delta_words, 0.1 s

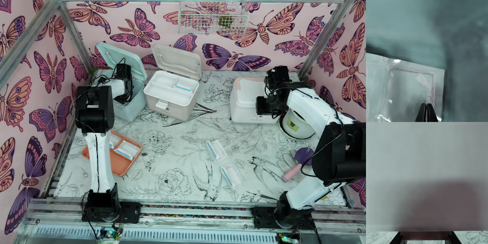R 324 709 537, 3 91 41, 100 -1 -5, 42. L -311 818 720, -32 80 50, 45 -34 83, 0. Camera 842, -1 83 56, 100 1 0

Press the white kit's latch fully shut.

R up 5 near 3 tipnear 7 tipleft 1 close 42 L right 8 down 9 near 12 tipnear 2 cw 1 tipright 3
